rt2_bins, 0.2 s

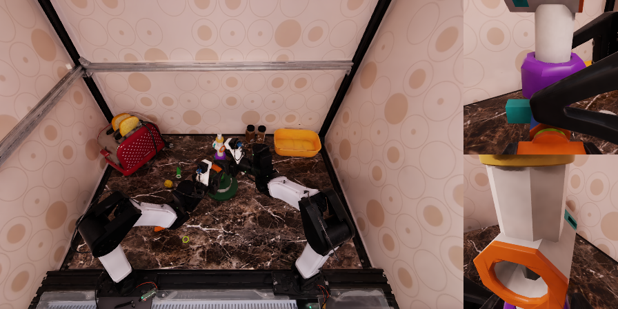R 399 -18 233, 49 86 -14, 87 -49 -1, 51. L 370 1 185, 86 -52 -1, -52 -86 1, 46. Camera -131 -52 878, 64 -1 -77, -1 -100 1

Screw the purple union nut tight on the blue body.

0 128 128 128 128 127 129 45 128 128 128 128 127 128 158
